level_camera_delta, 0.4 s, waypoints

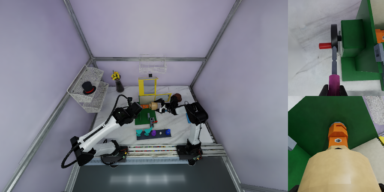R 114 770 493, -99 11 8, -5 -84 54, 82. L -99 643 359, -7 75 65, 100 4 6, 12. Camera 892, 1 78 62, 100 -1 0

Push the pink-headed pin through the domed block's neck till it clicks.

R500500500500500500459 L518475495502495497488
